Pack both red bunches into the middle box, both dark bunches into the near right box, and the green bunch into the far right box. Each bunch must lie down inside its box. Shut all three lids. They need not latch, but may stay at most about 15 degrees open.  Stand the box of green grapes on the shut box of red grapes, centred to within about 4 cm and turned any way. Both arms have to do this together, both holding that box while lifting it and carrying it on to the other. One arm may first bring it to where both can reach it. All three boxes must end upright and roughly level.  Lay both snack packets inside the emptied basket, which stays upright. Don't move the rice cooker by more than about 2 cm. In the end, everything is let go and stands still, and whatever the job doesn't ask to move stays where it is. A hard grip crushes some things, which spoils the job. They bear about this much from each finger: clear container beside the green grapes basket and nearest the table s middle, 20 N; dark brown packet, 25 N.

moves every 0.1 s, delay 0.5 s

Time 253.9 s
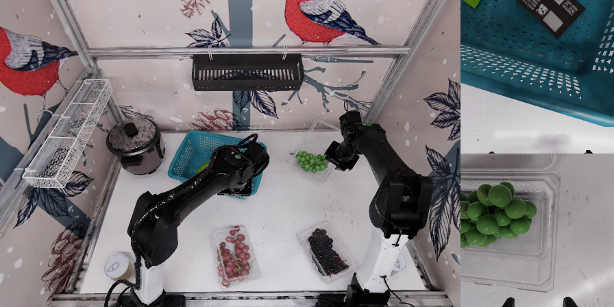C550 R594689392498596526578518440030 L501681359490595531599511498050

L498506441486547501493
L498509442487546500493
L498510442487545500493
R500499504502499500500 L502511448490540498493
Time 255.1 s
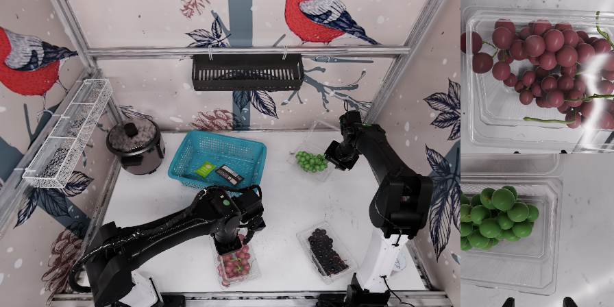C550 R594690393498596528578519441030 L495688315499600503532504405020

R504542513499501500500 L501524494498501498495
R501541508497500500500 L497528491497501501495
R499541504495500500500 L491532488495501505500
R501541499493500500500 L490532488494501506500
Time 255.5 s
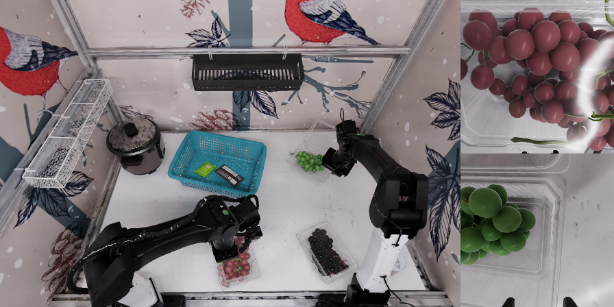C550 R593700394498595530579520442030 L494696313500600503529503404010

R501541496491500500500 L490531488494501506500
R501541493490500500500 L491530488494501506506
R501541492490500500500 L492529488494501506500
R501541491490500500500 L492530488494501506500
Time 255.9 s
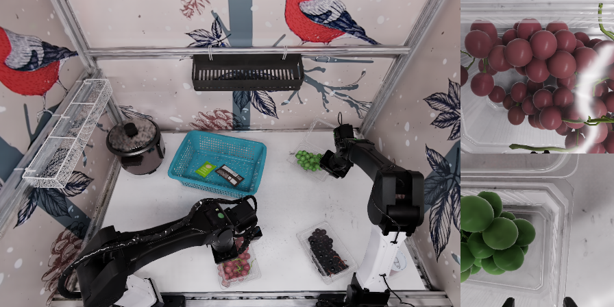C550 R594705397498594533579522443030 L495696313505600505529504404000

R500541491490500501500 L492529488494501506500
R500541491490500501500 L491529488494501506500
R501541491490500500500 L491530489494501506500
R501541491490500500500 L491530488494501506500
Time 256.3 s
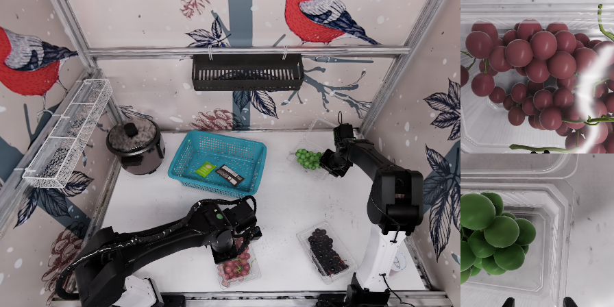C550 R594705399498594535579523443030 L495696313506600506529504404000

R501541491490500500500 L491530488494501506500
R501541491490500500500 L491530488494501507500
R501541490490500501500 L492530488494501507500
R500541490490500501500 L491530488494501507500
R501541490489500500500 L491529489494501506500
R500500500500500500500 L500500500500500500500
L500500500
L499504499
R500503500 L498505498
R500503500 L498505498
R500502500 L493522491496501505500
R500502500 L487539485492501508500
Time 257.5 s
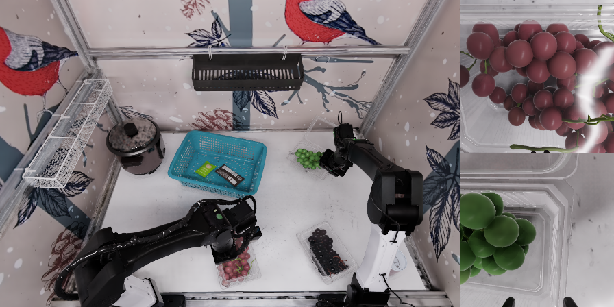C550 R594705399498593536579523443030 L495696313506600506529504404000

R500502500 L487538485492501508500
R500502500 L488535486493501508500
R500502500 L489532486493501507500
R500502500 L489532486493501508500
R500502500 L489532486493501508500
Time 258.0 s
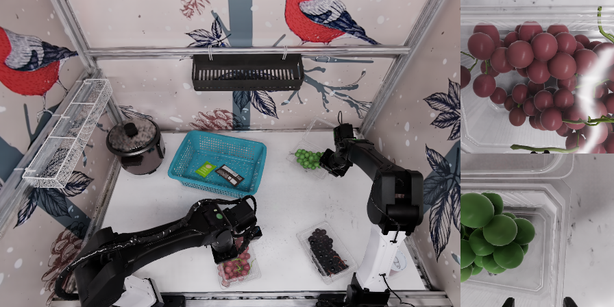C550 R594705399498593536579523443030 L495696313506600506529504404000

R500502500 L489532486493501508500
R500502500 L489532487493501508500
R500502500 L489532487493501508500
L489532487493501508500
L489532487493501508500
L489532487493501508500
L489532487493501508500
R500502500 L489532487493501508500
L500500500500500500500
hold
L500499500
hold
L499502499
L499503499
L499502499
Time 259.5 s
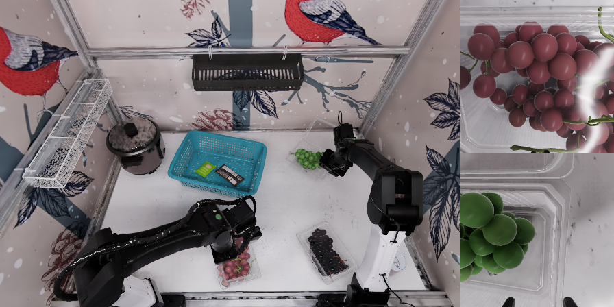C550 R594705399498593536579523443030 L495696313507600507529504404000

L500502499
R500496490495500500500 L494495495497500503500
R500491481491500500500 L487487491495501506500
R502478475487500501500 L483474490495502507500
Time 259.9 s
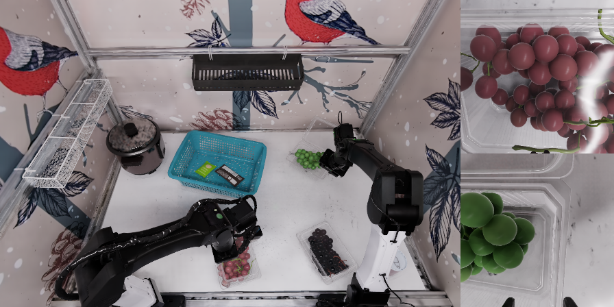C550 R594705399498593536579523443030 L495696313507600507529505404000

R504465474487500501500 L482465490495502505500
R506458489494501500500 L482457493497502502500
R508461499499501500500 L480454493
R507476499 L486458497501500497500
R506488498 L494465501503499494500
R506496495 L497479500502499495500
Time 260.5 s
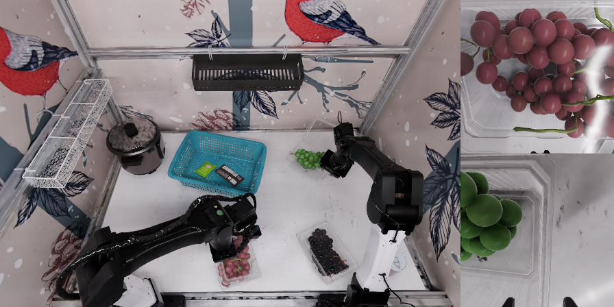C550 R594702395498596527579518441030 L493691313502600504528504404000

R505497497 L499488498501499496500
R505494499 L499493497500500497500
R505494500 L500493497500500497500
R505494501 L501493497500500497500
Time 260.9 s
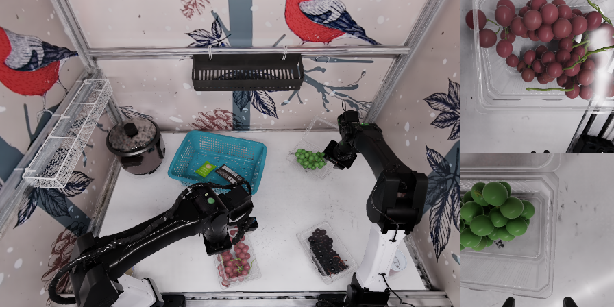C550 R594692396498596526579518441030 L489679313502600505528504404000

R503494501 L501493497501500496500
R501494501 L501494498501500496500
R499494501 L501495498
R499494501 L502499499
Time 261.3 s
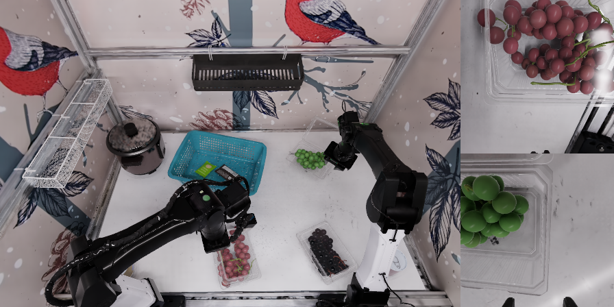C550 R594693394498597524579517440030 L489677314503600506528505404000

R499494501 L502501499
R500494501 L502502499
R500494501 L501502499
R500494501 L501502499
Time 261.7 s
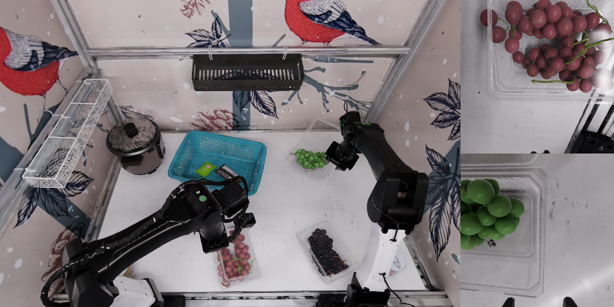C550 R595693394498597524579516440030 L488675314505600507529506404000

R500495501
R500496500
hold
hold
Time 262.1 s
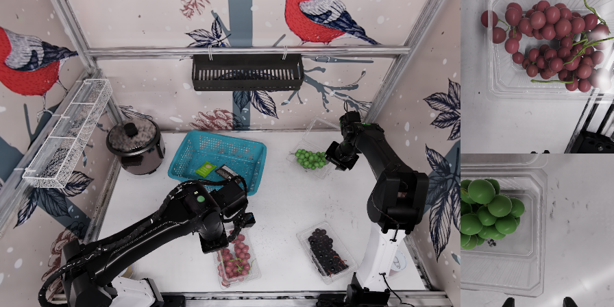C550 R595692394498597524579517440030 L488674313506600507529505404000

hold
hold
hold
hold
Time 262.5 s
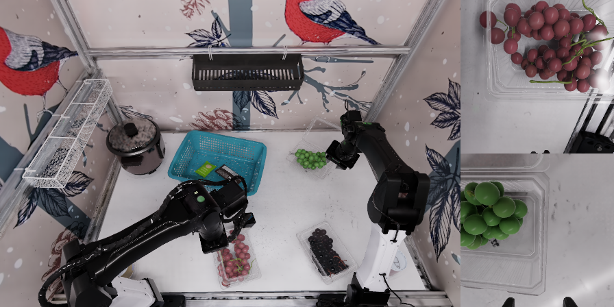C550 R595691395498597526579517441030 L488674313506600507529505404000

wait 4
R496499496504497498500 L510502503503505488500
R493496492508495496500 L521503506506509475500
R484494470509492495500 L515504506509512461500
R474490456511489494500 L509499506513513451500
R468490440510488493500 L500499504516514449500
R467492434509489493500 L498499501518516449500
R471496428506491493500 L497500505521514451500
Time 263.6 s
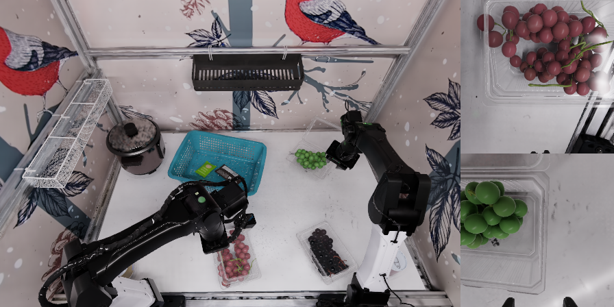C550 R595691393498596526579518441030 L489677313509599506527503404000

R473501423503492492500 L494500508522512453500
R476502423503494491500 L498504514520506461500
R479503423503496491500 L502507519518502469500
R482502426505499491500 L510513519514499480500
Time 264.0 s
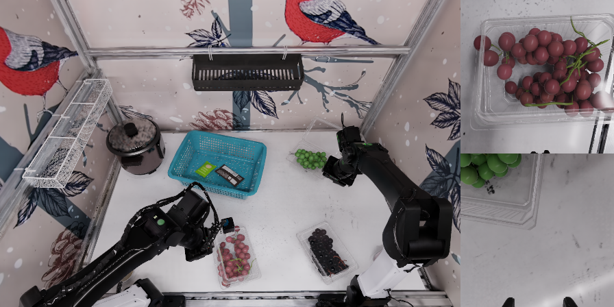C550 R586689374497595532586519452030 L484684313547588512525500403000

R484501429506502491500 L513516521510495487500
R479500436509501492505 L518507520507495492500
R475499442511500493505 L522498518505495494500
R466502448511498494505 L523492515504497497500
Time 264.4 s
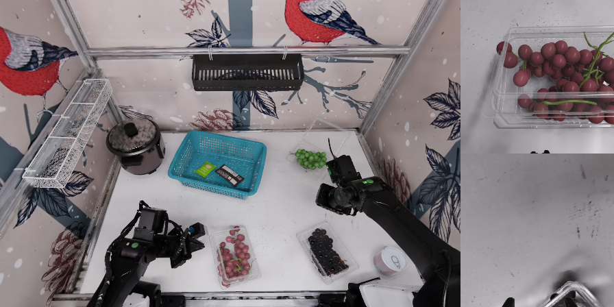C550 R574686348497592539593517468030 L477693315575562524529501404000

R459502452512497496500 L521494511501497498500
R447502457513495498505 L513494505497497501500
R435500459513492500500 L506493500494497503500
R429500463513489501507 L504482503496496505500
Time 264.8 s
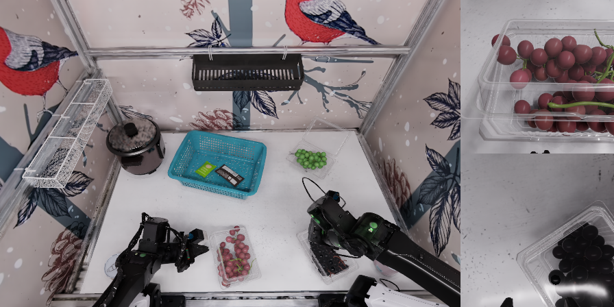C550 R561684323492589546598516485033 L480703316581552526531500405000

R427501465513487500505 L507471508498495505500
R434503470513487498507 L511465512499495508500
R441505474512487497500 L514464514499494510500
R459505482510491497500 L520464516498494513500
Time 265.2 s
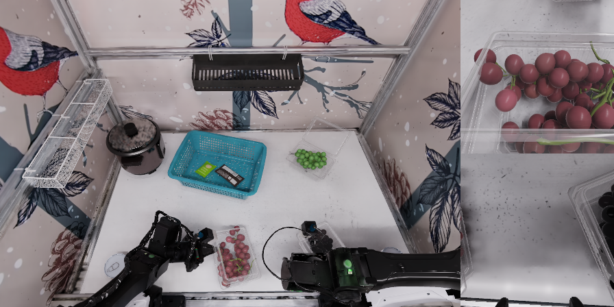C550 R544686302488586549599510506039 L486704316581554522529496405000

R472505488508495497500 L525466518498494516500
R486503496507497497500 L532472518497494518500
R493502501506499498500 L536475518498495520500
R498501504506499498500 L538480518498496518500
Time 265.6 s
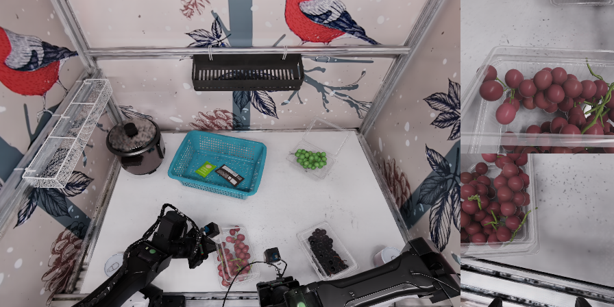C550 R522688288482583553597505524047 L490696317578559522530495405000

R499501504506499498500 L539483519499496515500
R499501504506499498500 L537491518500496512500
R499501505506499498500 L537495515500497510500
R499501504506500498500 L535498514501498507500
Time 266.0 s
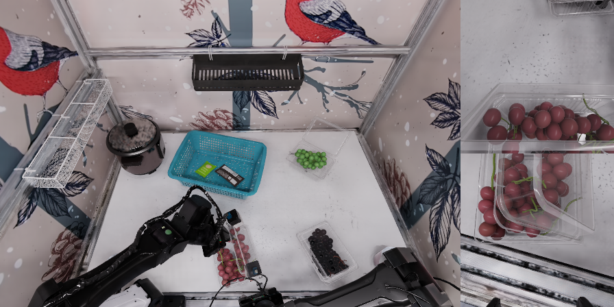C550 R514689283480582554595504530048 L501686320567572518530497405000

R499501503504500498500 L534500514501499504500
L528503508500502503500
R501499501 L524504501499506503500
L504499494498514504500
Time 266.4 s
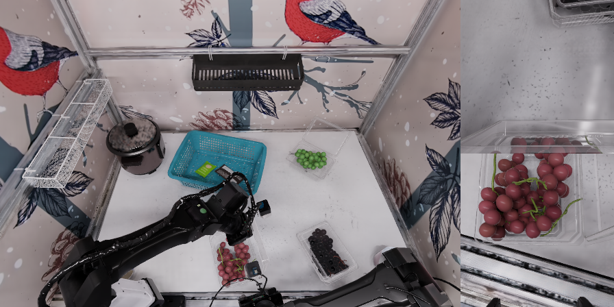C550 R513689283480581555595503530048 L516682325555582515529499404000

L486494488497521504500
L464486487495528503500
L449481489494532502500
L447476495495534499514
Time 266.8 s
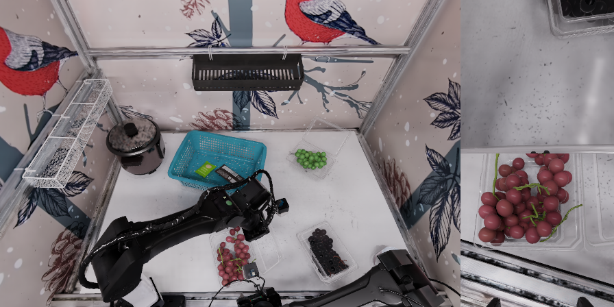C550 R513690284481579558595501530048 L526686328549586513527498404000

L452473495495537497505
L465479498495541495500
L474489501495544495500
L478502504493546497507
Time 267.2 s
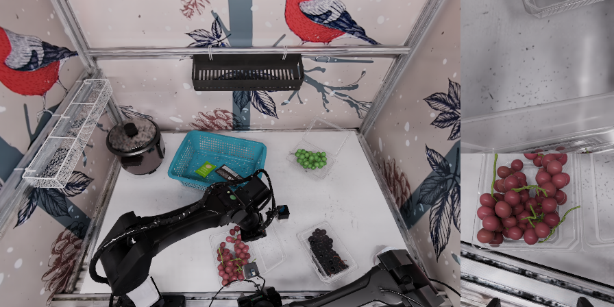C550 R513690284481579558595500530048 L520688325544590499510494401000

L478506505493547499507
L480503507493542498507
L481500508494538498500
L487500508496525499500
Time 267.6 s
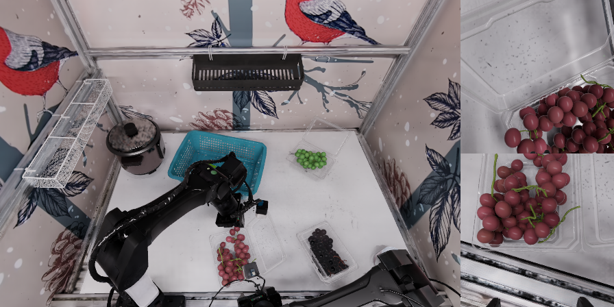C550 R513689284481579558595500530048 L506682329541590483480491403001

L493500510497515499500
L495498503497507500500
L495496500497504500500
L494496496497502501500
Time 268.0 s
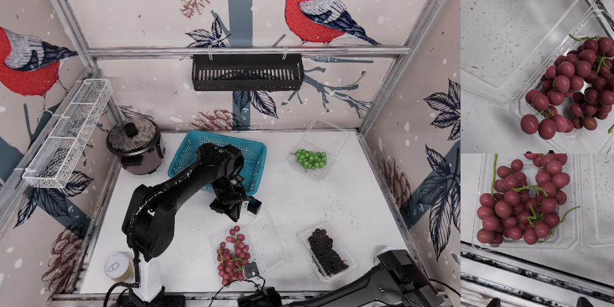C550 R513690284481579558595500530048 L501686337530588464443487419007

L494495496497501501500
L495496497497500502500
L495496497497500502500
L495497498
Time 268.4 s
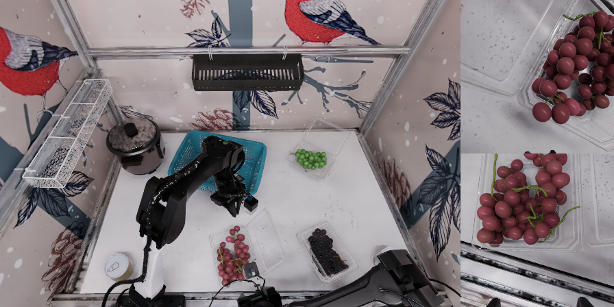C550 R513690284481579558595500530048 L501688341526588460430488429008

L496499498
L497500498
hold
hold
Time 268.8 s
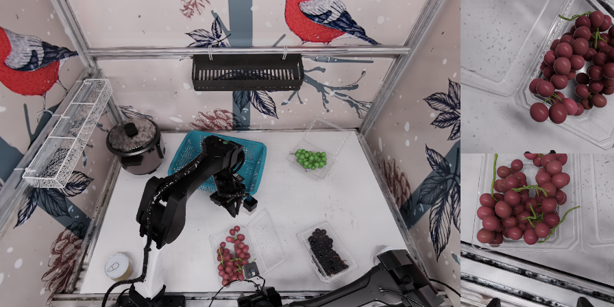C550 R513690284481579558595500530048 L500687341526588459429488430008

hold
hold
R493508501499498503500
R485516502498497506500
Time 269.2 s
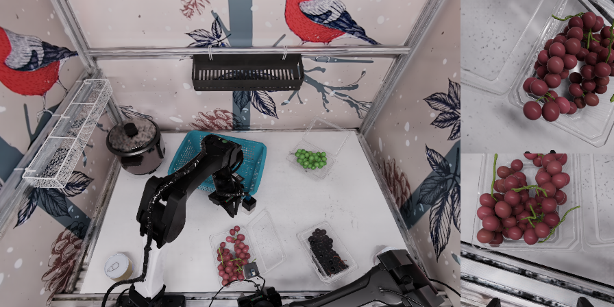C550 R513690284481579558595500530048 L499687340524587457430485430008

R486529508499497506500
R490538514499497504500
R493540518 L502501503501500499500
R493538518500498501500 L503501505502499499500
R494532515501498500500 L506510507
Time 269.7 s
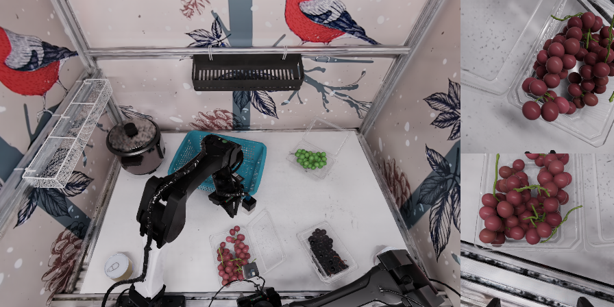C550 R512690284480579558595502531048 L499687340524587457430485430008

R495529515 L509520509
R500520516501499498500 L511527508501499500500
R505513518501501497500 L511532504499499501500
R504507513 L509528498
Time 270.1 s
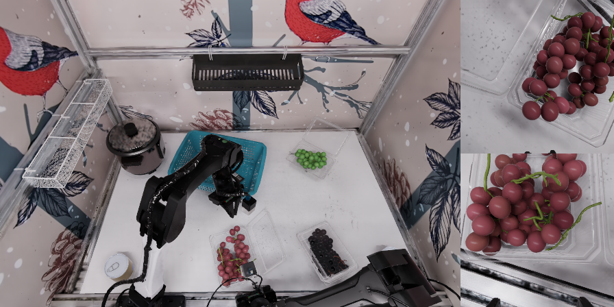C550 R511701288478579557595504531048 L499687340524587457430485430008

R505505508 L508523493
R505505505 L508514489499498500500
R505505504 L509508487
R505505504 L509503488
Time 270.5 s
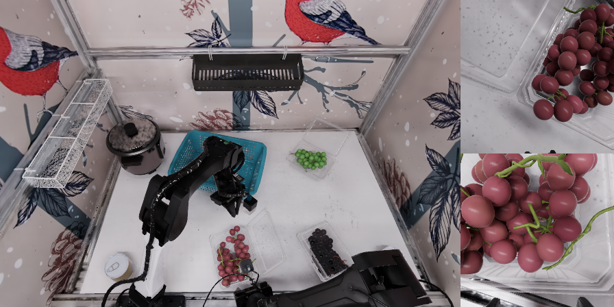C550 R510709292479579557595503531048 L501691342525587458430486430008

R505505504 L509500487
R504503504 L508495486501500498500
R502501503 L506492483
R500500503 L505491485
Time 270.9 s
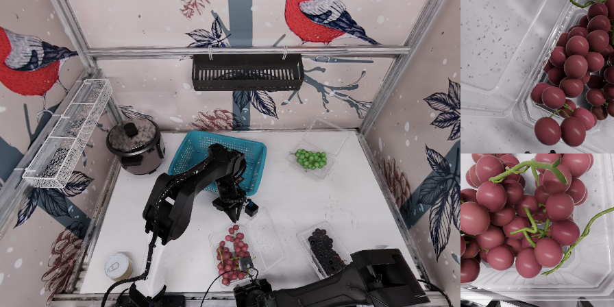C550 R510709293480579558595503530048 L501699340523587456431483430008

R500499502 L504491487
R500499502 L504491492
L505492493
L504492494
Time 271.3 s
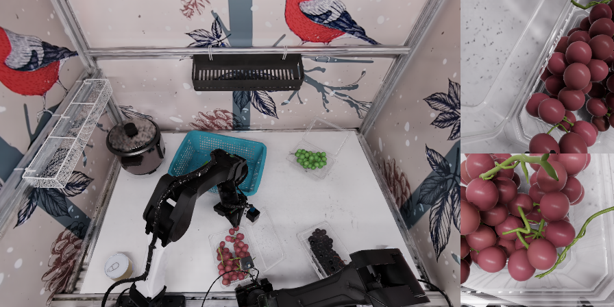C550 R512710294481579558595501531048 L502702337522587455431481430008

L504491494
L504492494
L504494495
L502497498
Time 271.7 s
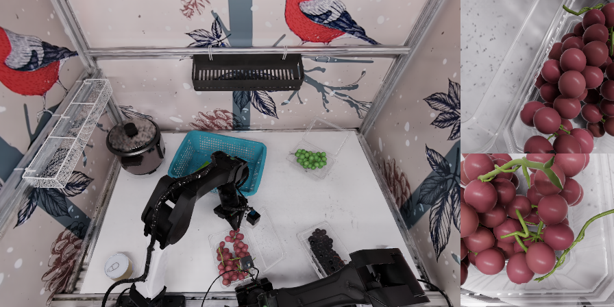C550 R512711294481580557595500531048 L502702335521587455430481431008

hold
hold
hold
hold
